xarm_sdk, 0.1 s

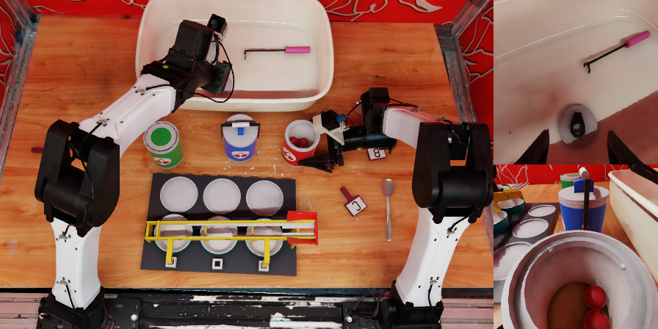R 370 -131 40, -3 95 -32, 100 2 -3, 76. L 537 71 98, 65 -28 -71, -41 -91 -1, 52. Camera -12 18 860, 38 -3 -93, 1 -100 3
right.set_servo_cartesian([369.7, -130.8, 39.8, -174.3, -71.5, 86.0])
right.set_gripper_position(732)
left.set_servo_cartesian([536.7, 71.2, 98.0, -178.9, -44.9, -24.7])
left.set_gripper_position(505)

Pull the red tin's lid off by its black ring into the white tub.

right.set_servo_cartesian([360.8, -149.9, 65.9, -177.3, -72.0, 81.7])
right.set_gripper_position(338)
left.set_servo_cartesian([522.0, 77.5, 117.4, -178.7, -45.1, -24.9])
